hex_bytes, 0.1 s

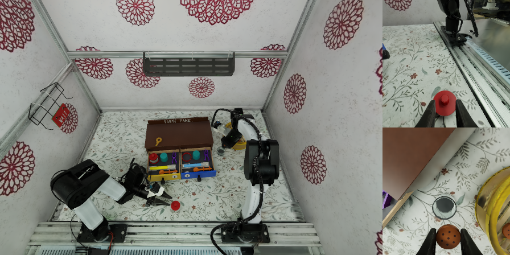R 179 804 548, -22 96 16, 70 4 72, 28. L -115 837 263, 92 28 -26, -27 -1 -96, 25. Camera 894, -1 77 64, 100 1 0

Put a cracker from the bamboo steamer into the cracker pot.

7E87E9820800800800CE7800800800800800800B89
